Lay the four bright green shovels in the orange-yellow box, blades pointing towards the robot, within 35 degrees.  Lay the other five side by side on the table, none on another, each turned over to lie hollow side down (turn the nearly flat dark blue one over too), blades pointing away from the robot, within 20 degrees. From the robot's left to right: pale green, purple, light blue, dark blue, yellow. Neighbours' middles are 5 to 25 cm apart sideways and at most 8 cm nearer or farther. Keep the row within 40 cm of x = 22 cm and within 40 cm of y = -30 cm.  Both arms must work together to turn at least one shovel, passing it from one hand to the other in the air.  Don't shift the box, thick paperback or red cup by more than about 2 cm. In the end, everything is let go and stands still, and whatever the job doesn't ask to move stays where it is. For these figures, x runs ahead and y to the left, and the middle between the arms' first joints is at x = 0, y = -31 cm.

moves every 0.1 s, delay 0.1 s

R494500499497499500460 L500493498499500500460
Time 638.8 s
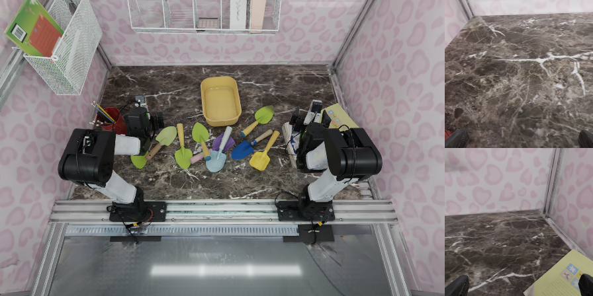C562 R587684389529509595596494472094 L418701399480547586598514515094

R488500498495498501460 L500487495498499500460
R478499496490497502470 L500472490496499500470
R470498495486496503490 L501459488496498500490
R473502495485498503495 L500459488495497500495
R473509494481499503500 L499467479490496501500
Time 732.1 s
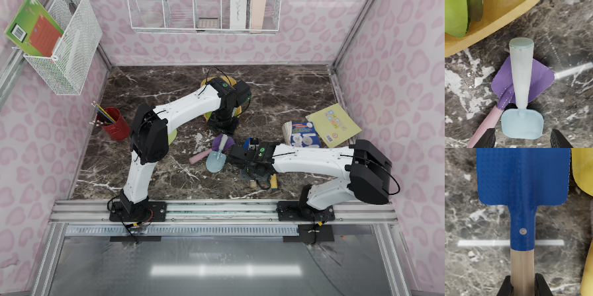C562 R528704331501597526600499498018 L500694366499600502591502460046

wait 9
R499505499499500501490 L501507504
R499510499 L502515507500500499500
R499519499498500502490 L503529510
R497524500 L503543512498499500500
R496520500 L502540510
R494517501 L503542508
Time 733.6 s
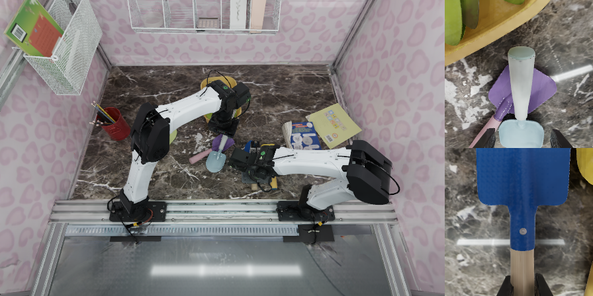C562 R529709330501597525600500498018 L500700368500600502592501461046

R493515502 L503540505
R494512502 L502535504
R496509502 L502531504
R496505502 L502521504
R498504501 L501515503
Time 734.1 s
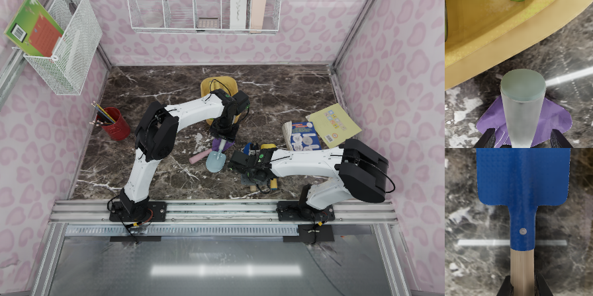C562 R528713330500597525600501498018 L501710369499600502592501461046

R499504500 L500512501
R499504500 L498512500
R500504500499499499522 L497511499
R500503500499499500522 L497511499
R500501500500499500518 L497510499
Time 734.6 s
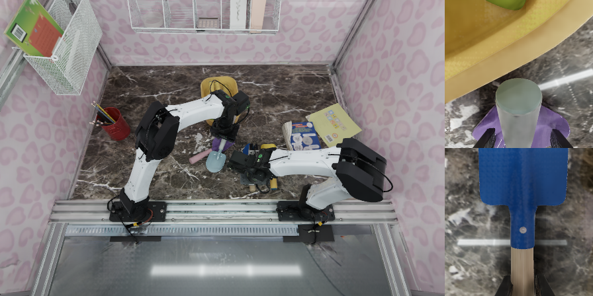C562 R528714330499597525600501498030 L501711370501600502592500461046

L498507499
L499503500
hold
R501495499 L500500500500500500460
R501489498 L500500500500500500460
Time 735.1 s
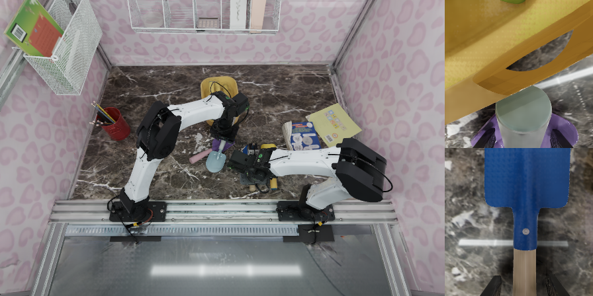C562 R527714331499597525600502499039 L501714370500600501592501461035

R500474498498501501500 L500500500500500500475
R498459499498502503500 L500500500500500500478
R495461500499502504500 L500500500500500500478
R496464504495505506514 L500496500500500500478
R500469507489508506514 L500491500
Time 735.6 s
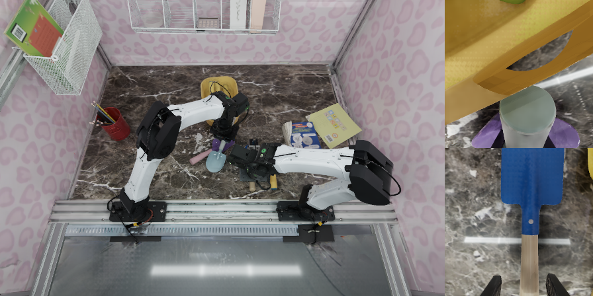C562 R526705331496597523600504498042 L501714370500600501592500461023

R497468513485511511507 L500477500501501499490
R492468515484510515500 L500463499502501498490
R491474512484508515500 L500449500505503496490
R490478508484506514500 L501439500508504494490
R489481506485505513500 L501433499510505492490
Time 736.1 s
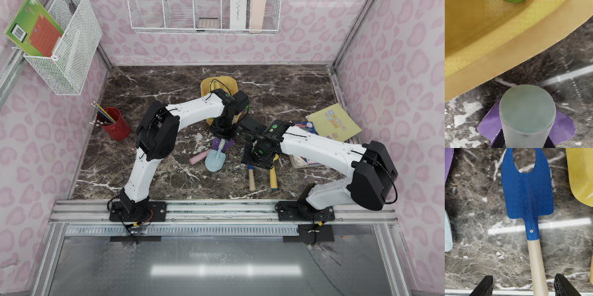C562 R527696339485598510596516478052 L500709370500600501591501459023

R488483506486504512500 L501430500513506491490
R489482508486505513500 L500432499514506490490
R489481510487506513500 L499434499515507491490
R489480511486507514500 L499436498516508490490
R487479511486507515500 L498439496517509490490
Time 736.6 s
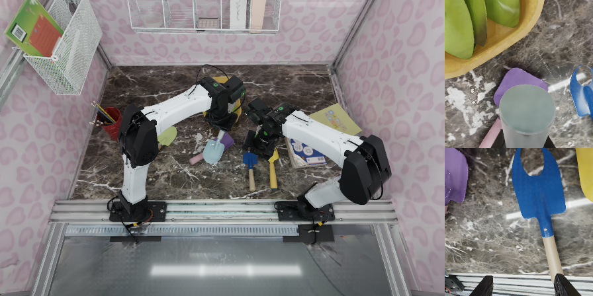C562 R525692344472596496590525465052 L500688370512598513589496454023

R488481509487506514500 L498448495515509491490
R487480511486507515500 L499449497518510489490
R487478513484508516500 L501450498521511486490
R485476516482510518500 L501452498523512484490
R485476517482511519500 L503451500526512482490
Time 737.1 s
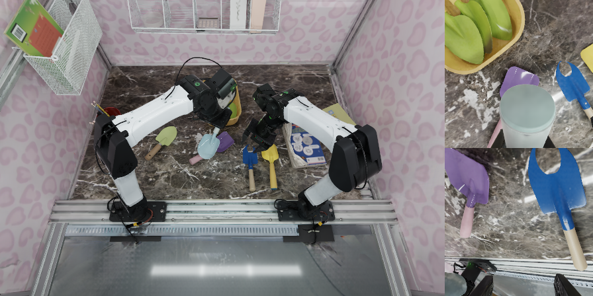C562 R523688351456589485580531448052 L497674367524594525582494443023

R483476515481511520500 L506455502527512481490
R482475515480512521500 L508460503527513480490
R481474516480513521500 L510466504527513480490
R480474516479513521500 L511468504528514479490
R479473517479513521500 L512469505528514478490
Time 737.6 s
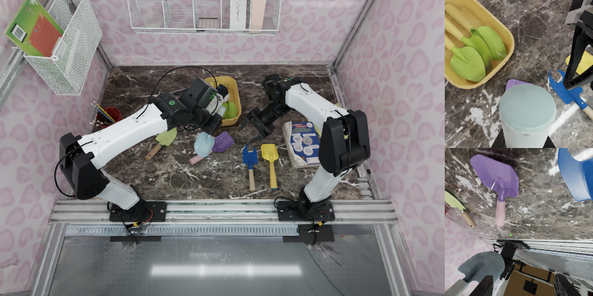C562 R519684359436573477563534430052 L495669364543581540572496430023

R478473518479514521500 L512469506529513476490
R477473517479514520500 L513468507530513475490
R477474518481513519500 L514468506530514475490
R481477515486510515500 L515463507525511479490
R484479513489508513500 L516461507526511478490
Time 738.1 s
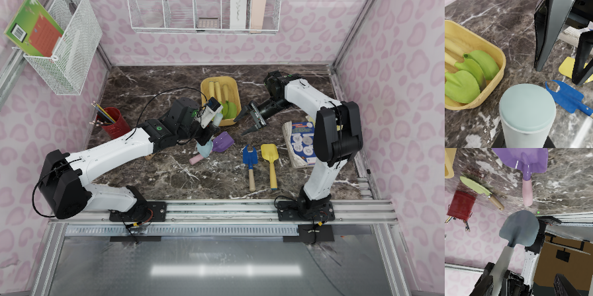C562 R513680364419553475544527414052 L494674363562563548561501420023

R487481512491507511500 L515462505527512477490
R490484509493505509500 L512469502529513476490
R493488506495503507500 L512468501529513477490
R495490504496502506500 L513459502526511478490
R496492502497501505500 L515456503527512478490
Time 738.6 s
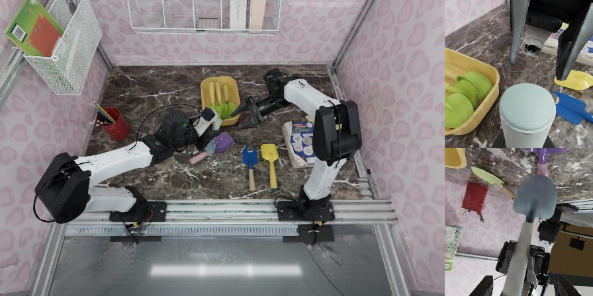C562 R510677367414545478536525410052 L495678363576543549551506414023

R497493502497501504500 L514459502529512477490
R497494501497500504500 L511465500524510481490
R498495501497500503500 L510464498524510481490
R498496501 L511456498527511479490
R499495501 L509460498525510481490
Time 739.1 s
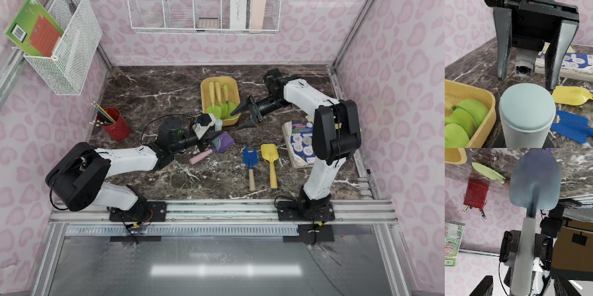C562 R510676367412542477535523409052 L498678364587521545543514411023

R499495500 L507463496522509484490
R500497500 L505457496520506486490
L504459496517505488490
L502466496513503491490
L501474497510502493490
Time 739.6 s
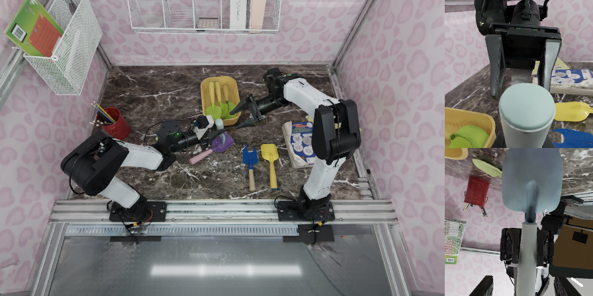C562 R509675368412541477535523409052 L500674364591506541539521410023

L500477498508501494490
L500479498507501494490
L500482498506501495490
L500486499505501496490
L500490499503500498490
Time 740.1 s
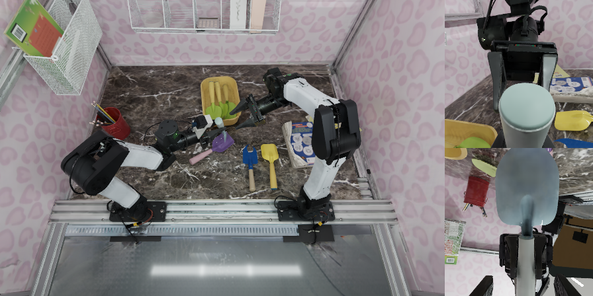C562 R509675368412541477535523409052 L501670364592499539538524411023

L500494500
L500497500
L500497500
hold
hold
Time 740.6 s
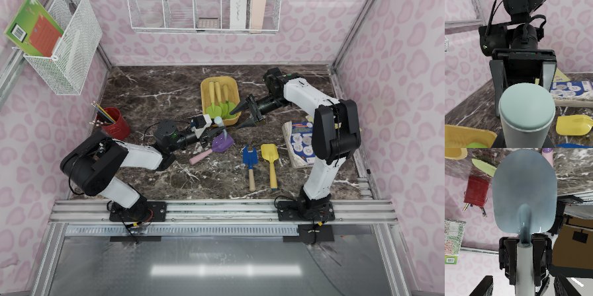C562 R509675368412541477535523409052 L500668363592497539539526411023

hold
L501503501
L501502500
hold
hold
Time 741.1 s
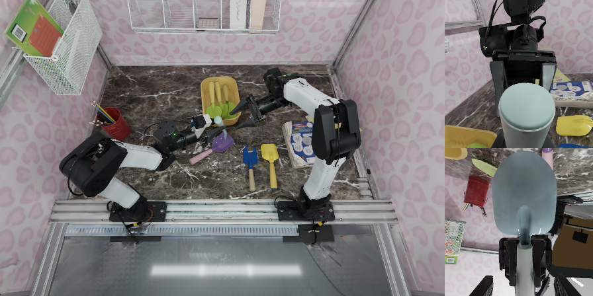C562 R509675368412541477535523409052 L500668363592497539538526411023

hold
hold
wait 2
R495504498
R489508495
R479514492
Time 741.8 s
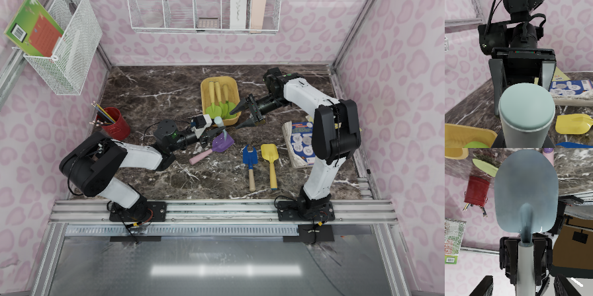C562 R509675368412541477534524409052 L500668363592498539538525411023

R470520486
R470514488
R474506494503502501500
R485498501505503501500
R492496502504502501500
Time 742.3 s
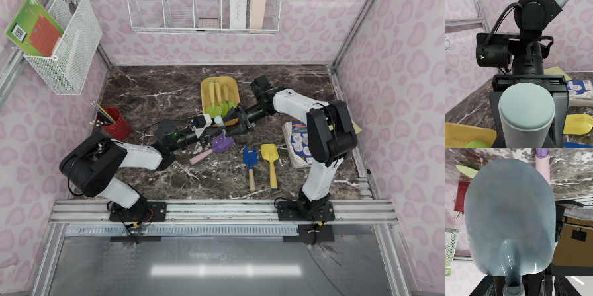C562 R500682364413541474536520409052 L500668364592498540539525412023

R496496500503501501500
R498497498
R499497497
R499497497
R499497496501500500460
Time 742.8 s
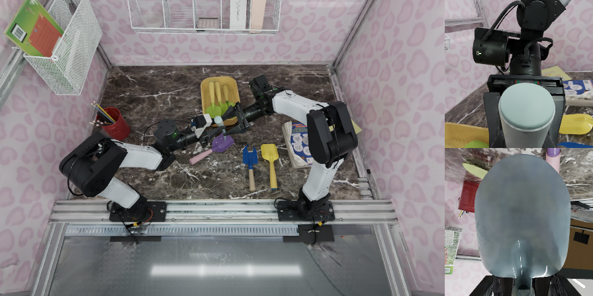C562 R498682365412541477534522409052 L500668364592498540539525412023

R499498497501500500460
R500499498501500500467
R500500499500500500483
R500501499500500500484
R500501499500500500484
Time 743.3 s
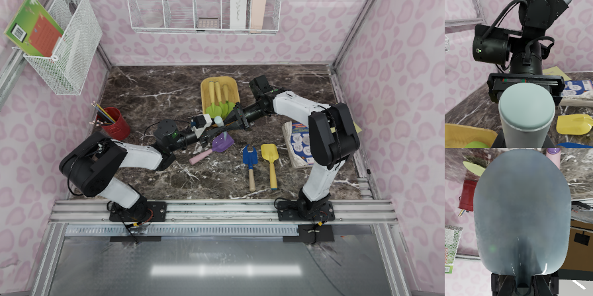C562 R498681364412541477534523409018 L500668364592498540539525411023

hold
hold
L500500501500500499524
L500500500500500499524
L500500500500500499520
